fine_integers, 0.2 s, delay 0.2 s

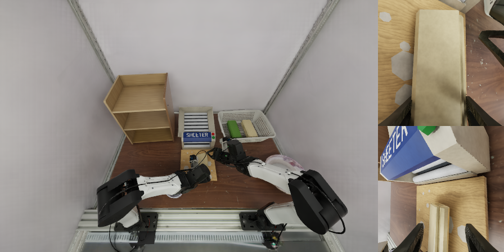R 324 -92 83, 49 59 -64, -3 -73 -69, 52. L 220 -29 49, 49 -40 -77, 1 -88 47, 70. Camera -42 39 795, 64 1 -77, 0 -100 -1
32406,-9208,8350,-23257,2736,-5989,5219,22043,-2910,4891,25817,1756,6741,7002

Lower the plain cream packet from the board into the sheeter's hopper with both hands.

32417,-9203,8364,-23251,2734,-5996,5166,22210,-2989,5098,25688,1753,6853,6332
